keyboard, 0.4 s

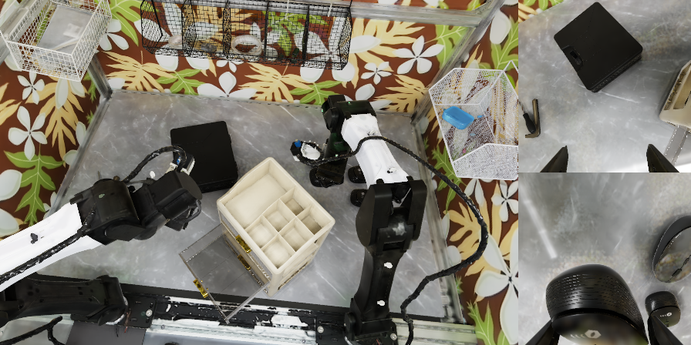R 214 761 456, 1 100 -3, 33 2 94, 68. L -166 632 317, 6 77 64, 91 22 -35, 66. Camera 887, 2 86 52, 100 -3 0

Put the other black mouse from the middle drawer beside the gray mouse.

R> d7 f46 w4 k4 e3 l1 x40 L> d6 f14 s43 i3 e5 l3
